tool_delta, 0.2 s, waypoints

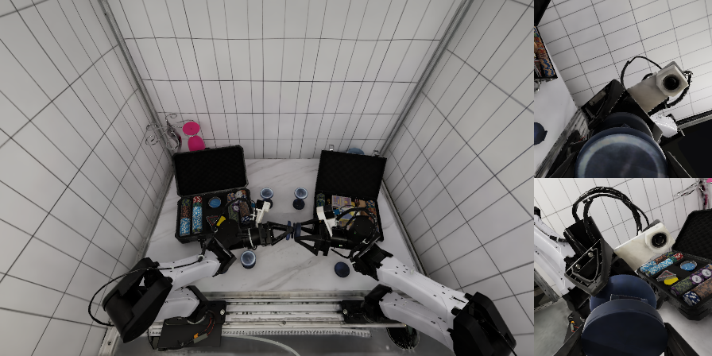R 106 637 305, -99 2 17, 16 35 92, 58. L 69 634 310, 98 -10 15, -4 -94 -32, 61. Camera 892, 0 77 64, 100 0 0

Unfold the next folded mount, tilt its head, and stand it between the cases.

R500500500501500499459 L505499483500500499459
